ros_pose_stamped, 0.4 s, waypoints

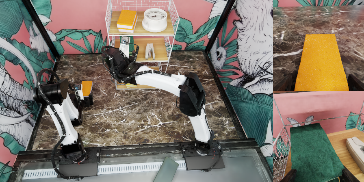R 422 46 306, 96 -24 -17, -25 -96 -8, 62. L 369 330 15, 92 -5 -39, -6 -100 0, 86. Camera -190 38 838, 57 -4 -82, -6 -100 0
right_pose: {position: {x: 0.4224, y: 0.0458, z: 0.3062}, orientation: {x: 0.754, y: -0.122, z: 0.643, w: 0.053}}
right_gripper: {position: 0.0621}
left_pose: {position: {x: 0.3686, y: 0.3298, z: 0.0152}, orientation: {x: 0.833, y: -0.023, z: 0.552, w: 0.016}}
left_gripper: {position: 0.0859}

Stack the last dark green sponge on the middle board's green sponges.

right_pose: {position: {x: 0.4224, y: 0.0464, z: 0.3051}, orientation: {x: 0.755, y: -0.120, z: 0.643, w: 0.052}}
right_gripper: {position: 0.0289}
left_pose: {position: {x: 0.3686, y: 0.3300, z: 0.0151}, orientation: {x: 0.833, y: -0.023, z: 0.552, w: 0.016}}
left_gripper: {position: 0.0825}
